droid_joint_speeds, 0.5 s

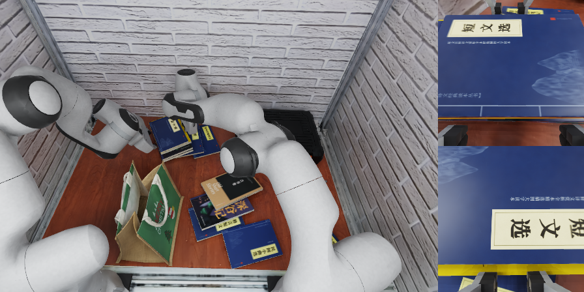R joints 24 69 11 -50 -5 118 -40, 674 104 61, -6 9 -99, 90 44 -1, 25. L joints 27 40 -30 -120 -35 164 147, 600 249 50, 21 -46 -87, -90 -44 1, 78. Camera -115 -40 891, 63 -1 -78, 1 -100 3

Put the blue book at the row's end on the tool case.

[0.00, 0.00, 0.00, 0.00, 0.00, 0.00, 0.00, 0.67, 0.05, 0.01, -0.04, -0.01, 0.08, 0.01, -0.06, 0.00]
